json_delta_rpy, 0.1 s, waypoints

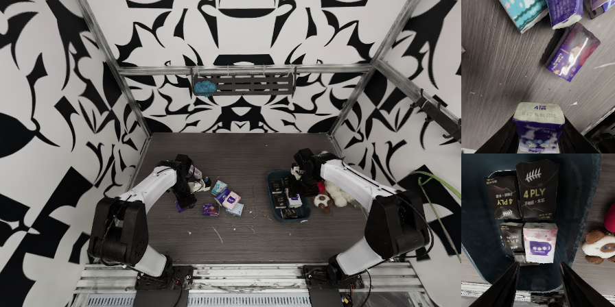R 288 -224 86, 1 5 -100, 6 -100 -5, 55. L 267 244 70, -3 -9 -100, -89 -46 7, 42. Camera -54 65 801, 63 0 -78, 0 -100 0

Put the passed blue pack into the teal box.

{"right": {"position": {"x": 0.1, "y": 30.0, "z": 50.0}, "rotation": {"roll": 19.6, "pitch": 1.1, "yaw": 0.2}, "grip": 0.65}, "left": {"position": {"x": -0.1, "y": -20.0, "z": 60.0}, "rotation": {"roll": -15.7, "pitch": 13.1, "yaw": 7.4}, "grip": 0.37}}
